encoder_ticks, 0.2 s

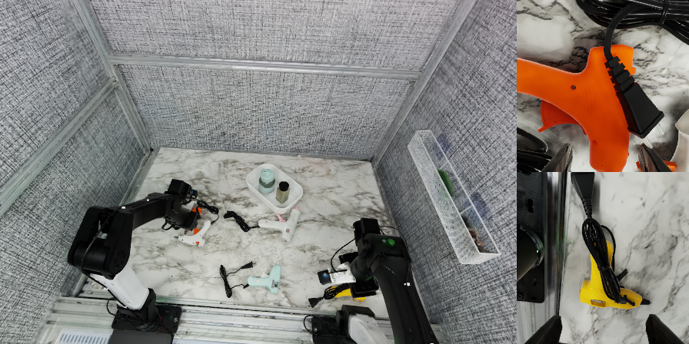R joints -2 55 47 -82 0 -103, 120 -309 128, 0 0 -100, 98 19 0, 65. L joints -7 98 53 -31 2 6, 329 259 25, 24 -6 -97, -23 -97 0, 54. Camera -111 -30 879, 65 2 -76, 6 -100 2
2023,2672,2588,1114,2045,871,65,1971,3164,2653,1699,2068,2120,54

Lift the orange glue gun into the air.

2023,2672,2588,1115,2045,871,66,1967,3185,2655,1716,2066,2109,53
